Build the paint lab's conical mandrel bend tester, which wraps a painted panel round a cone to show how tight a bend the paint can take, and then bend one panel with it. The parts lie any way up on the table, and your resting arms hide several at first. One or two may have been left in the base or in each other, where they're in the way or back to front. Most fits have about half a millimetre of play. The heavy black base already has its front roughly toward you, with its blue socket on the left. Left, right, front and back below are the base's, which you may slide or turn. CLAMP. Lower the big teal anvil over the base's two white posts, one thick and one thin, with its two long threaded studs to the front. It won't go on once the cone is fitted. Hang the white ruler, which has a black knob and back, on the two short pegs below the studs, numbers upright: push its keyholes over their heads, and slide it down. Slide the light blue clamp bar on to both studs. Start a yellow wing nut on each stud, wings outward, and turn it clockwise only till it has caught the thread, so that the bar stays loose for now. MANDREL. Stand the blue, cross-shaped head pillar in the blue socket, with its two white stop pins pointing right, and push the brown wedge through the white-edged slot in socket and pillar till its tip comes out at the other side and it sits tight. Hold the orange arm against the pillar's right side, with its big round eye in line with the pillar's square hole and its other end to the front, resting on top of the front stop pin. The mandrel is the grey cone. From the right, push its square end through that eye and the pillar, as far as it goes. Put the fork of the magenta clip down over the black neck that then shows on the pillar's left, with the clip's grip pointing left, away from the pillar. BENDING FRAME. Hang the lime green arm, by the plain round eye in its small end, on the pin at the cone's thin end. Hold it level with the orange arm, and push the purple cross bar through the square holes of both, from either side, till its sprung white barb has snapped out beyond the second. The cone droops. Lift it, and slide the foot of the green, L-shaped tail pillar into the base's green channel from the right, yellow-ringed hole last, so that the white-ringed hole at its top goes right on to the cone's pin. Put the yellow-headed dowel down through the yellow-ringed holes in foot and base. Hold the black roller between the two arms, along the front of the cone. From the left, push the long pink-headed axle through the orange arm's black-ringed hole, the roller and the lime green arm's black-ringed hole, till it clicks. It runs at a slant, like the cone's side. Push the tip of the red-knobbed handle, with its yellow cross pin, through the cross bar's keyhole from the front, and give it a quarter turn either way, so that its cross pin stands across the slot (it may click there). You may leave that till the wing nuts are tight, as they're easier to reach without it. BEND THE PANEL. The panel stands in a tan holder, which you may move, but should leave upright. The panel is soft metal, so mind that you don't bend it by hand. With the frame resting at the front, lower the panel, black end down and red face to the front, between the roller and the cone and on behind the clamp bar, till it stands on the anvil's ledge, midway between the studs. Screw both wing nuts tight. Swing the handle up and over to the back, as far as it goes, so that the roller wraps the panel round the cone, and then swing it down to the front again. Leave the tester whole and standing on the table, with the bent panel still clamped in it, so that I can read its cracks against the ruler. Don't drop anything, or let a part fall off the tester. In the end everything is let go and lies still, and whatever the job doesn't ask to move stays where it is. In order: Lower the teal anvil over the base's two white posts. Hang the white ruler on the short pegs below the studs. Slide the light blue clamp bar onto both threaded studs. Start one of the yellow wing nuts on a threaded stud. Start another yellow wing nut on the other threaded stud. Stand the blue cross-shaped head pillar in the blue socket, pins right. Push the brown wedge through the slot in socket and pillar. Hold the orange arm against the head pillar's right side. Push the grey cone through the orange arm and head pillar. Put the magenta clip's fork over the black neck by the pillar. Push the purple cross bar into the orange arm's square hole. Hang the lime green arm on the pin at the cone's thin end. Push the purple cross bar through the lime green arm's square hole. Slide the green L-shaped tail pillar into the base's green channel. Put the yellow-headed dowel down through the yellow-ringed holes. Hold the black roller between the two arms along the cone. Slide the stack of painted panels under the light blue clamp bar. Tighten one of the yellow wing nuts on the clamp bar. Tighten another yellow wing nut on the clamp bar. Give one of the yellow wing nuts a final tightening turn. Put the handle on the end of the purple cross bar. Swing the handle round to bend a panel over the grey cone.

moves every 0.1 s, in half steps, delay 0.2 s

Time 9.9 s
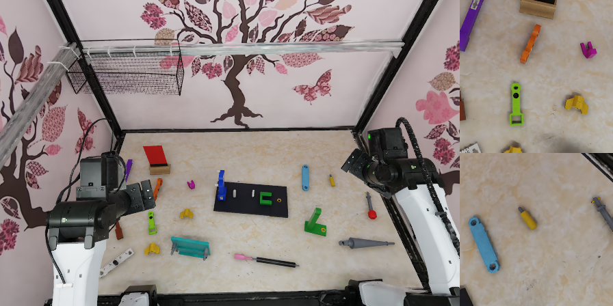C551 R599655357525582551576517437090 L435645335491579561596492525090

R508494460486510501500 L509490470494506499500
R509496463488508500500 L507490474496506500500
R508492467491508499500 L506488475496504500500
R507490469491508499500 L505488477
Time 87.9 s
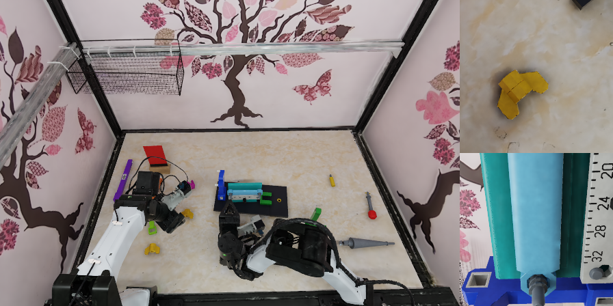C551 R499702359500504600497600496034 L454698348527590535571505430061

L448506459485546536500
L447504456484546535500
L449504453480548532500
L451502449477548530500
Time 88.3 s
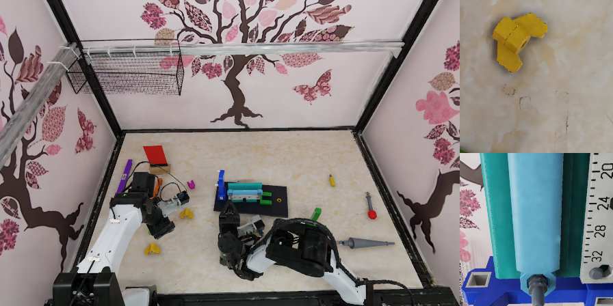C551 R499702359500504600497600496034 L448700344518595527557512419061

L454502444474550527500
L458502442472548523500
L471500452476538516500
L475496457479536515500
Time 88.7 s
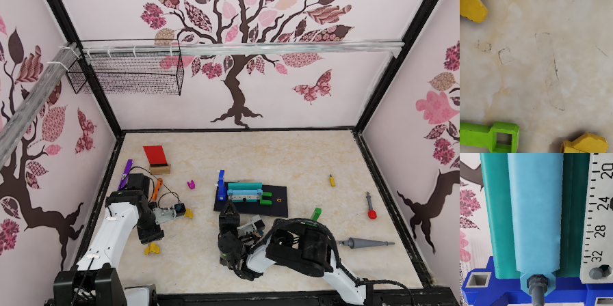C551 R499702359500504600497600496034 L440702337508599515534512407061

L476494462480534514500
L479492466482530510500
L483496471484518507500
L488500474486510503500
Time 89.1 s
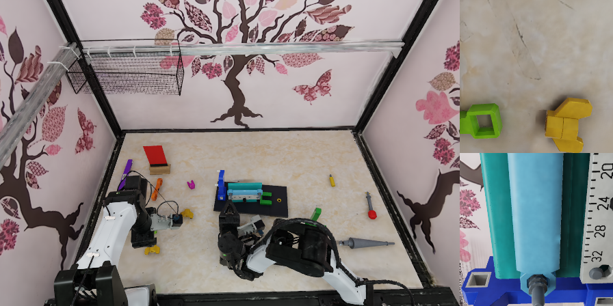C551 R499702359500504600497600496034 L436703332502600507518507402061

L493500477489506503500
L496506479490504501500
L499512478490502501500
L500518477490502501500
